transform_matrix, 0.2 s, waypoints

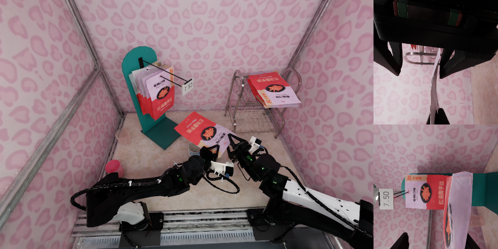R 257 -108 300, 89 45 7, 6 3 -100, 50. L 231 -51 280, 76 -65 -4, -9 -4 -99, 4. Camera -145 95 870, 66 -2 -75, -3 -100 0
right matrix: 0.452 0.064 0.890 0.257 -0.892 0.031 0.451 -0.108 0.001 -0.997 0.071 0.300; gripper: 0.050
left matrix: -0.645 -0.092 0.759 0.231 -0.759 -0.041 -0.650 -0.051 0.091 -0.995 -0.043 0.280; gripper: 0.004

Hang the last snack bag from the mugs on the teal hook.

right matrix: 0.447 0.049 0.893 0.237 -0.894 0.012 0.447 -0.119 0.011 -0.999 0.049 0.288
left matrix: -0.636 -0.148 0.758 0.220 -0.747 -0.129 -0.652 -0.032 0.194 -0.981 -0.028 0.302; gripper: 0.000
